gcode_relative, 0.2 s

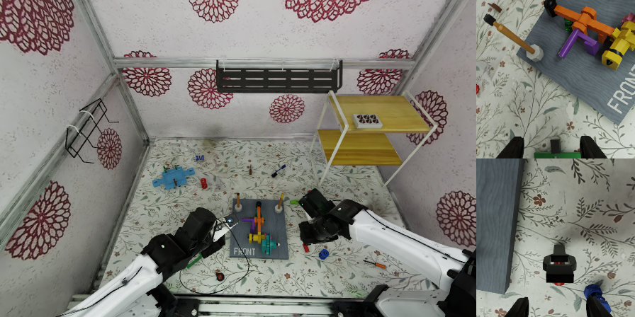R 213 -155 91, 18 6 -98, 17 -98 -3, 49. L 210 154 139, 56 -34 -75, -78 -52 -35, 44. Camera -74 76 833, 65 2 -76, 2 -100 -1

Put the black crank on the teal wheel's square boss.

T1 G91 G1 X-1.1 Y0.8 Z-0.5 A-0.1 B0.1 C0.3 S49.9
T2 G91 G1 X0.0 Y0.0 Z0.0 A0.0 B0.0 C0.0 S42.7
